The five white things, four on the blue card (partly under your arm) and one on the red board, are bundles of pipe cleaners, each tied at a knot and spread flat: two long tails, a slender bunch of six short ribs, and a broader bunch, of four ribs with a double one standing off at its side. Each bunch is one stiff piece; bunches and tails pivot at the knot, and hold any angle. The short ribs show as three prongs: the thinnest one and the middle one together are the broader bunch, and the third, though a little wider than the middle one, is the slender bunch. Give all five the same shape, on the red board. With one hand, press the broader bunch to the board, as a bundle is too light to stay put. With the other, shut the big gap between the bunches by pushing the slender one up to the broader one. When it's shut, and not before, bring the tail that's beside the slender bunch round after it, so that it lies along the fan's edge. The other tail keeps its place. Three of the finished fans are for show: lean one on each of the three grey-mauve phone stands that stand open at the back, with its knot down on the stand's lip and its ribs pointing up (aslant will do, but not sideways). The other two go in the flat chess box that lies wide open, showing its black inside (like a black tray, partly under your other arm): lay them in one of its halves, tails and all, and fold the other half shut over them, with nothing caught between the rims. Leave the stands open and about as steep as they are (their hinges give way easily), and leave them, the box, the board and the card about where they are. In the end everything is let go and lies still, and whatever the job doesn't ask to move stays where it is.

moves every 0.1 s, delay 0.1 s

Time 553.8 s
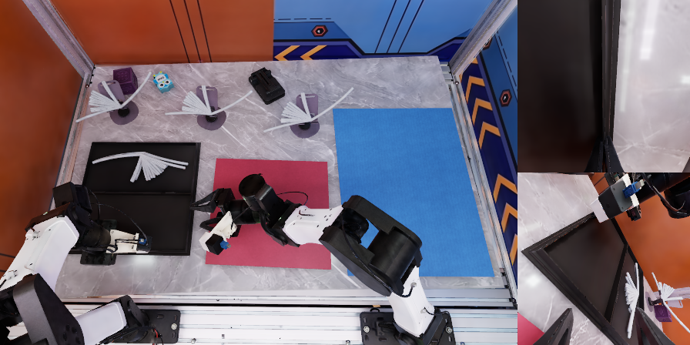C566 R458701309406533503473419553058 L406713290499600496498496400003

L502480500486499500500
L502479499485499500500
L503478499485498500500
L503478499485498500500
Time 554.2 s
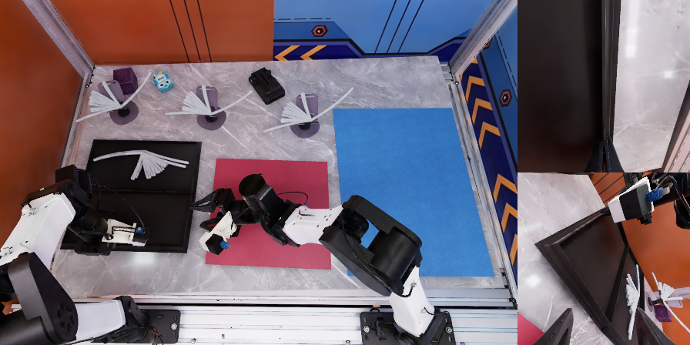C566 R458701309406533503473420553058 L405708292499599483496483402003

L503478499484498500500
L503477500484498500500
L503477500484498500500
R496501499 L504477499484497500500
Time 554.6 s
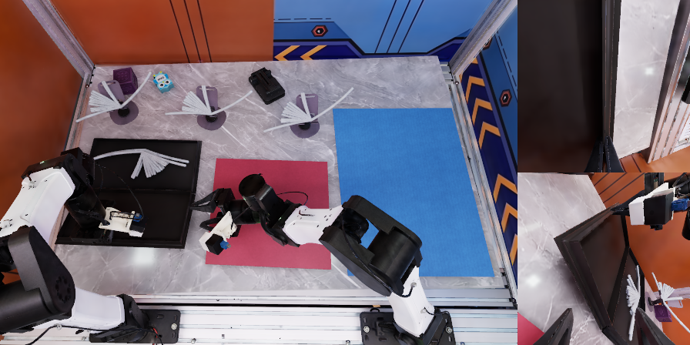C566 R458701309406533503473420553058 L405702294498595468496468405003

R491503499 L504477499484497501500
R486505498 L504482496488498500500
R484506498 L504487493492498500500
R489504499 L503491490495498500500
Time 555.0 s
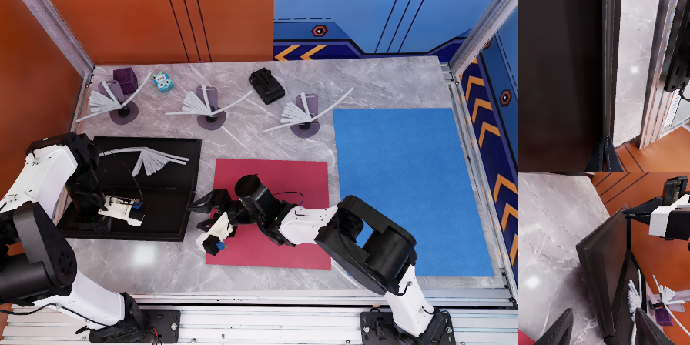C566 R455702308405532501473419553058 L405698297498590457497457410003

R491503501 L503492490496498500500
R492503503 L503492490496498500500
R491504503 L503492490496498500500
R493504502 L503492491496498500500
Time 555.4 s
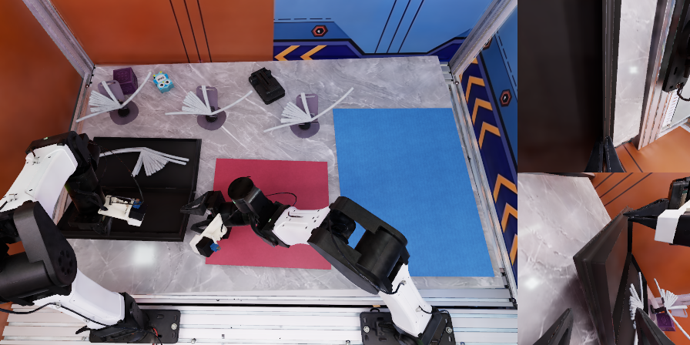C566 R452702308405532501473419552058 L406698296498590456497456410003

R494504501 L502494493497499500500
R493504501 L502495496
R492504502 L501497498
R493504501 L500498500
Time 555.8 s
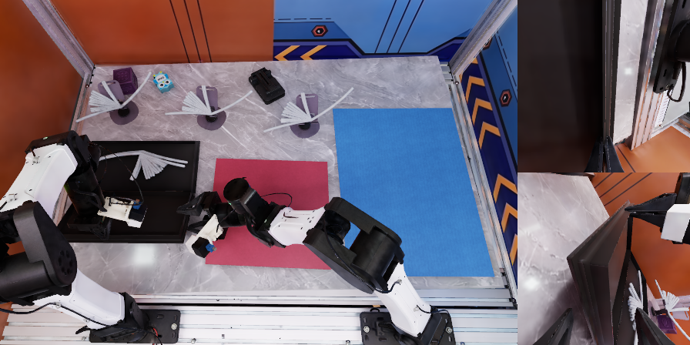C566 R449703307405532501473419552058 L406696294499588453499453412003

R496504502
R499503502
R500502503
R500502503
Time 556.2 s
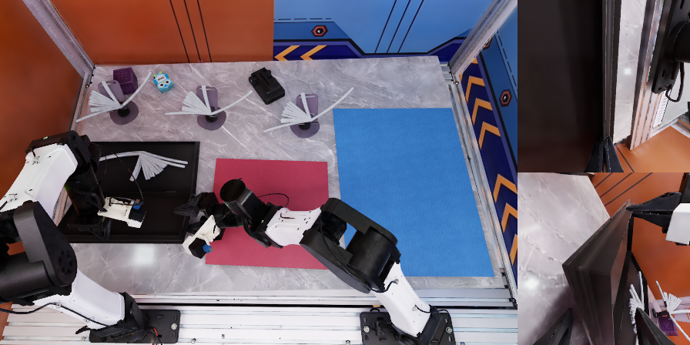C566 R448704307405532501473419552058 L406696294499588453499453412003

R500502502
R500501502
hold
L500500502
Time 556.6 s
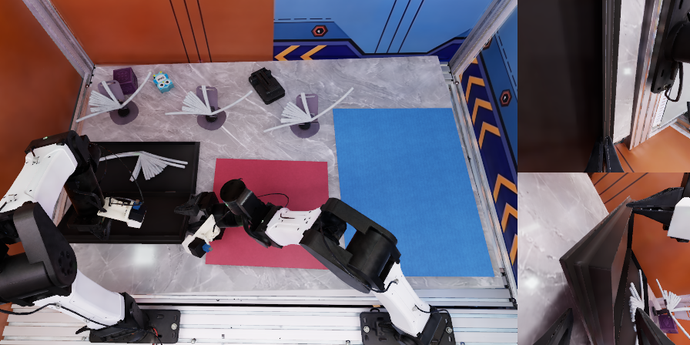C566 R448704308406533502473419553058 L406696294499588453499453412003

L500500502
L500501502
L500501502
L500501502
L500501502
L500501502
L500501502
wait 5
R500500500500499501495
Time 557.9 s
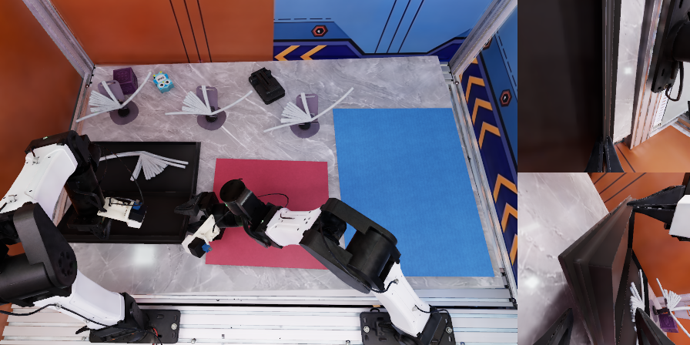C566 R448704308406533503473420553058 L406696294499588453498453412003

R500500500500499501495
R500500500500499501493
R500499499500499501493
R500497499501499501493
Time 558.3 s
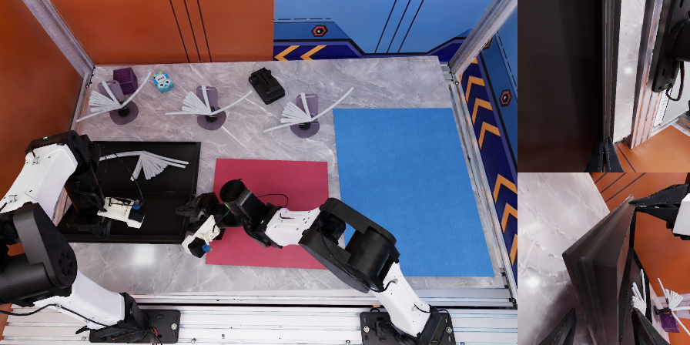C566 R448705308406533503473420553050 L406696294498588453498453412003

R500497500500500501493
R500497500500500501493
R500498500500500501493
R500498500501500501493
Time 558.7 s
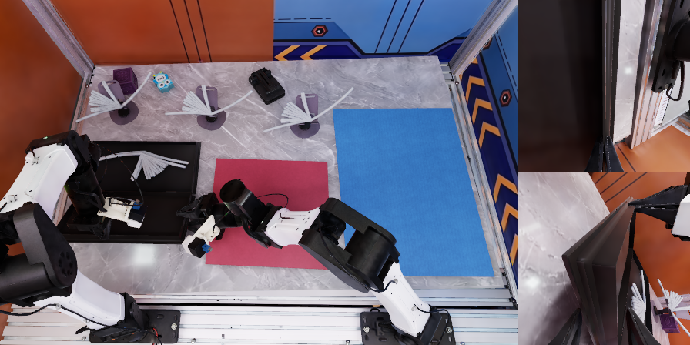C566 R448705308406533502473420553040 L406696294498588453498453412003

R500499500500500500493
R500500500500500500493
R501500500500500500493
R501500500500500500493
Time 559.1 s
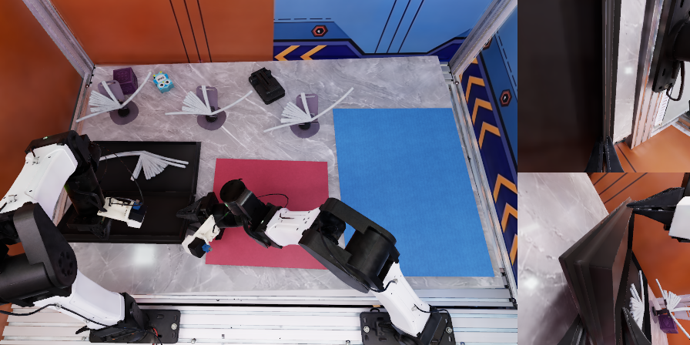C566 R448704308405532502474419553030 L406696294498588453498453412003

R500500500500500500493
R500500500500500500493
R500499500500500500493
R500499500500500500493
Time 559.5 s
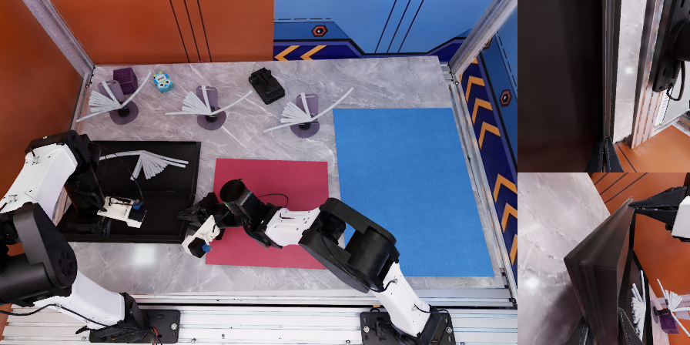C566 R448705308406533502473420553023 L406696294498589454498453411003

R500499500500500500495
R500499500500500500495
R500499500500500500506
hold
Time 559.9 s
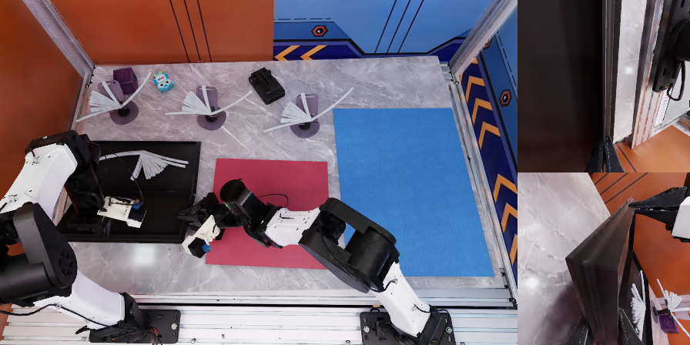C566 R448705308406533502473419553023 L406696294498589454498454411003

L500492503501500500521
L500484506502500500521
L501478502507498500513
L503476492509496500500
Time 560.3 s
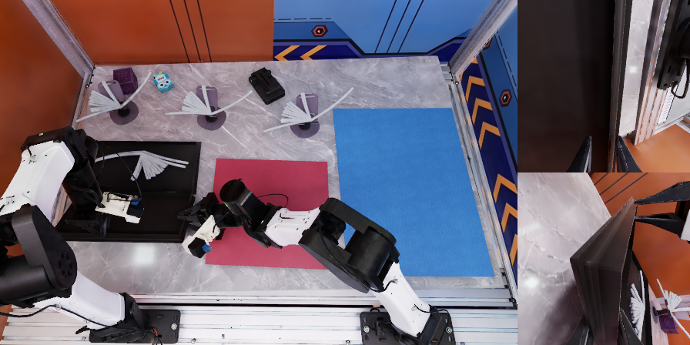C566 R448705308405533502473419553022 L405693298497591459499459409023

L504479480512494499500
L504483473514492499500
R500495502495502505500 L503489469515490498500
R499490505490503509500 L502492473517490499500
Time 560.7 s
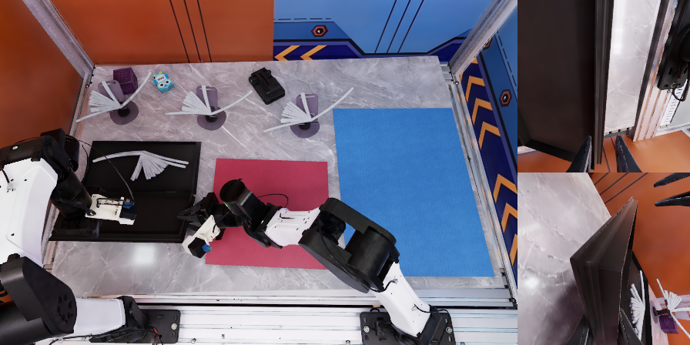C566 R448704308405532502473419553022 L406684294497597477504477403023

R499486507484504514500 L502494479517492499500
R499485508480504517500 L502495482516493498500
R500484510478504518500 L501501490509496497500
R501483513477504518506 L501506496503499497500
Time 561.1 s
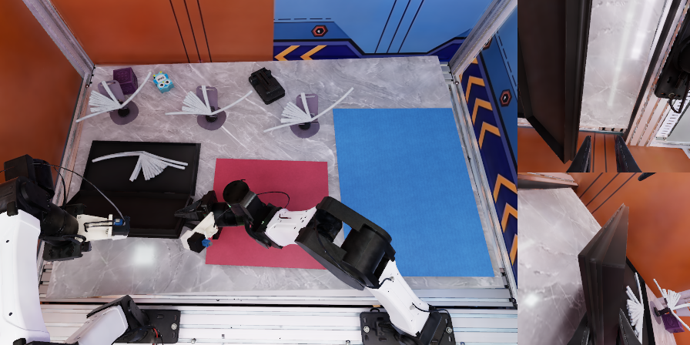C566 R446701308402521501484425564021 L406678286496600498515499401023

R502483515475503515500 L502511500498501497500
R502483517474503513500 L502512500497501497500
R502484519471502508500 L501512500497501497500
R502486520471502505500 L501511500497501497500
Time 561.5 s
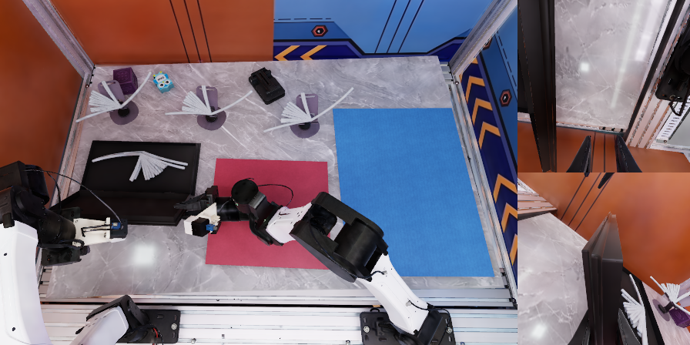C566 R446696311400508501496440580019 L406678286497600501516502401023

R502488521470502503500 L501509500498500497500
R502489522470502502500 L500505501
R501491523470502501500 L499502500
R501493523470502500500
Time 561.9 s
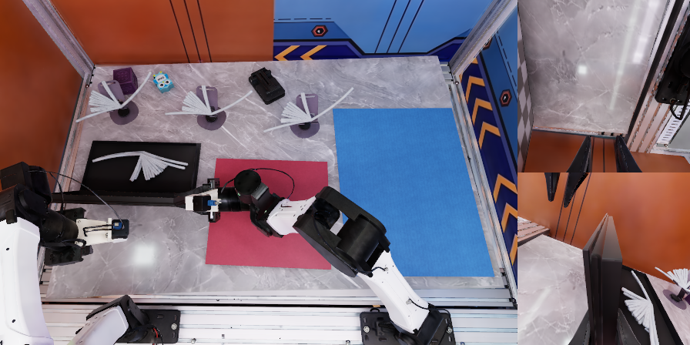C566 R447692317400505501499468595019 L406680286499600500515500401023

R501494524470502500500
R501496524470502500500
R501498525470502501500
R501499525470502501500
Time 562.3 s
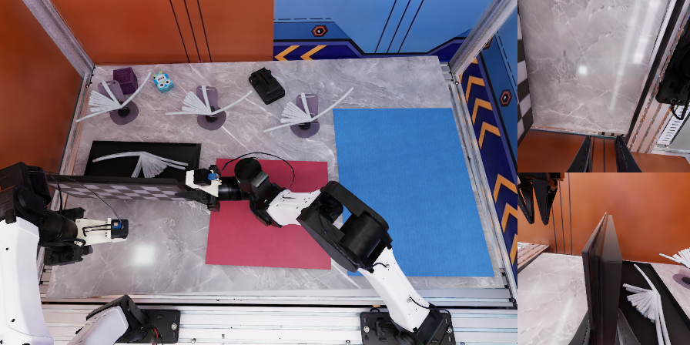C566 R447691322400505501500493600019 L406680286499600500515500401023

R501500525470502500500
R501502525470502500500
R501504525470502500500 L499503508
R501505525471502500500 L497506517
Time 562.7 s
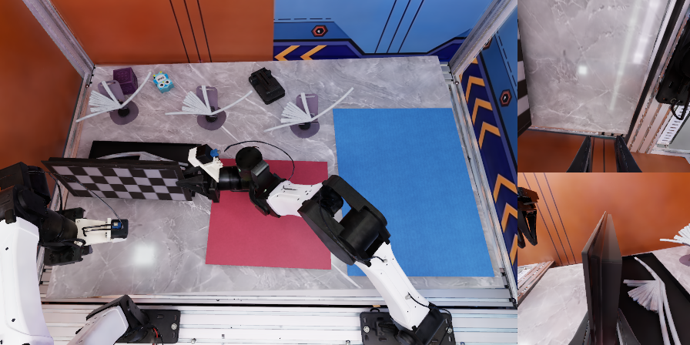C566 R447690328400504500501522598019 L406680286500600499515500401023

R501506523473502500500 L494509531
R501506521475503499500 L492509542
R501506519479503499500 L491506547504500503500
R501506518480503499500 L490504551506499503500
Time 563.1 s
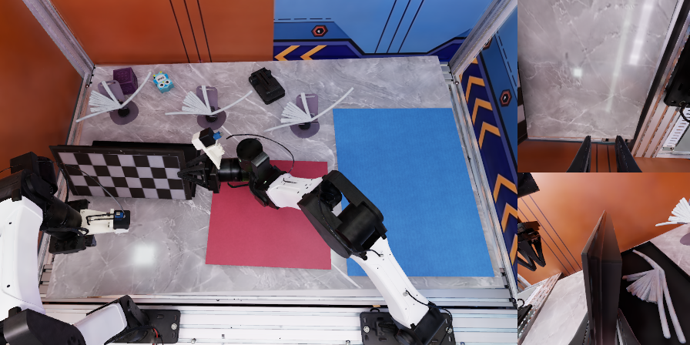C566 R448692334400505500502546589019 L405685292502600494514494401023

R501507518482502499500 L489504551506498503500
R501507518482502498500 L489505553505498503500
R501505514487502498500 L492502540505498503500
R501505514488502498500 L493502540505499503495
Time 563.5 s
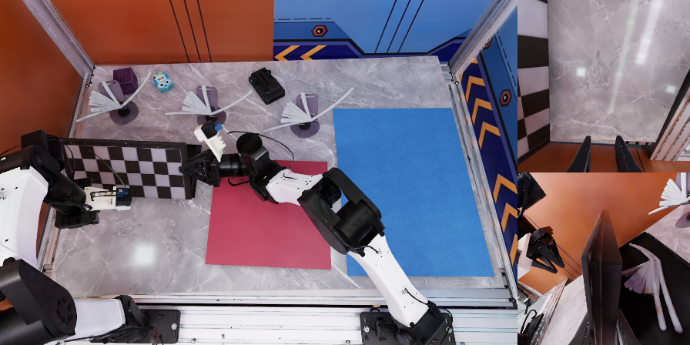C566 R448694338400507500505564577019 L402690307501600495514495401023

R500505514488503497500 L493503541505499502495
R500506516486503497500 L491505550504499502495
R500506514489503497500 L494504539504499502500
R501506513487504496500 L495505538504499502493
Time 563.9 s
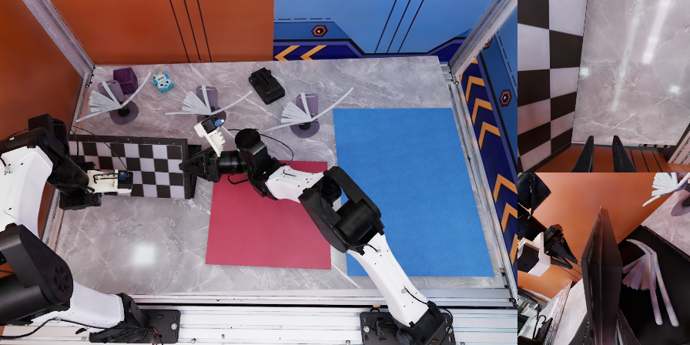C566 R448694339400509500506572569019 L400692317501600496514496401017

R501507513485504494500 L495505538504499502494
R501506513485505493500 L494505540504499502500
R499505515483506491500 L496512533503499502500
R499506517482506489500 L498514523503499501500
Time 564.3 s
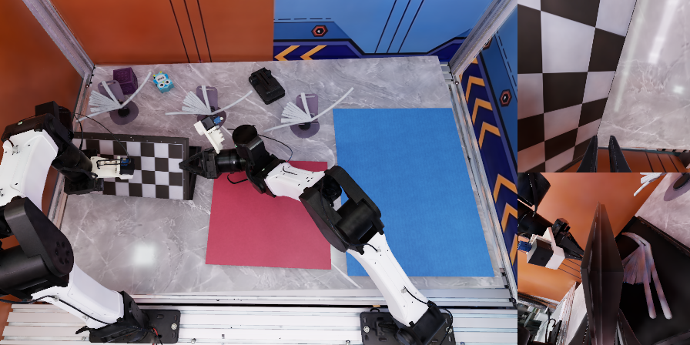C566 R447697340401515498512582556020 L398697327500600497515497401011

R500504516486506491500 L500509516503499501500
R500505516487507491521 L500510513503499501495
R502510515487507490520 L501511510502499501495
R501506516488507491512 L502514508
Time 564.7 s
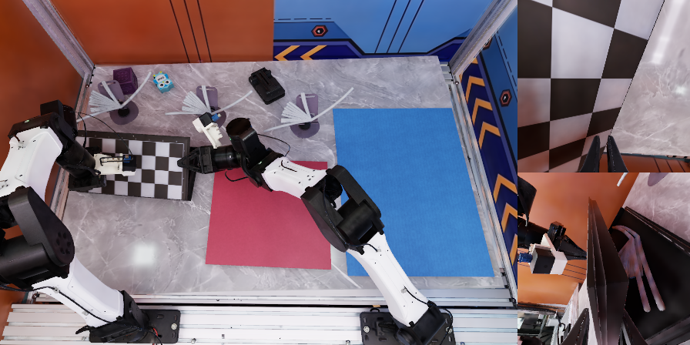C566 R447698342403523498520588542033 L397700330500600499515499401006

R500502514493506494500 L503513505
R500502513498505496512 L503511504501499501496
R500504513500504497512 L503510505
R499505513501503498506 L503509505
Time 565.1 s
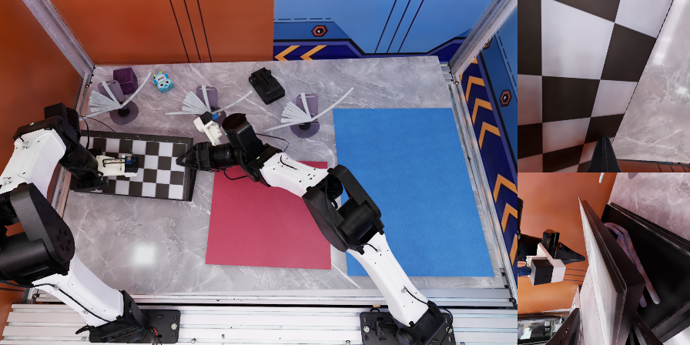C566 R447699343405530499528591532048 L397703330500600499515499401000

R499506512502503498509 L502508505
R499507512503502498509 L502509505
R500507512504502498506 L503510504500500500506
R500504511504502499500 L503508504
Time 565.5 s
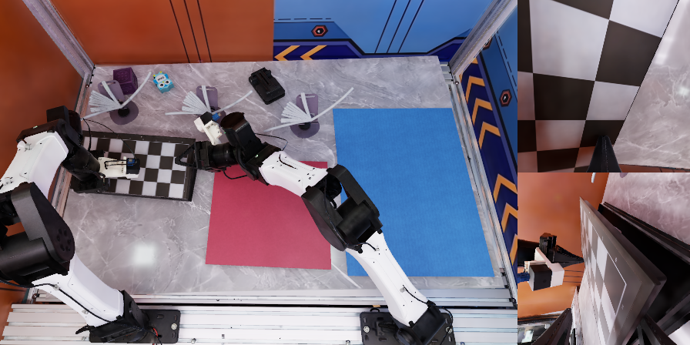C566 R446701344405532499531591529059 L397705330499600500515500401000

R500502510505502500500 L503506504
R500499509506501501500 L503504503
R499498509506501501500 L503504503
R499498509506501501500 L503504503
R499498509506501501500 L503504503
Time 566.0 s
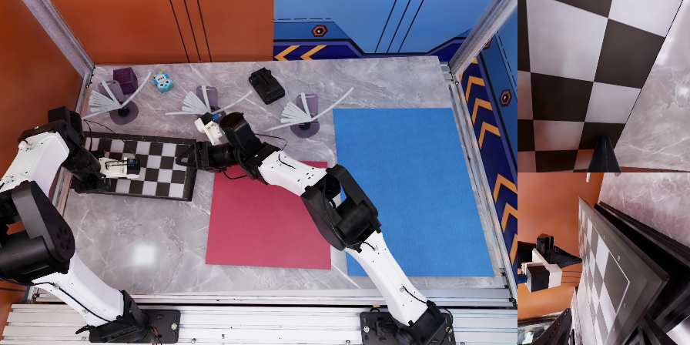C566 R446703344406534499532591527060 L397706331500600500515500401000

R499497508506501501500 L503504503
R500495507506501501500 L503503502
R500493506505501502500 L502503501
R499492506504500502500 L502503501
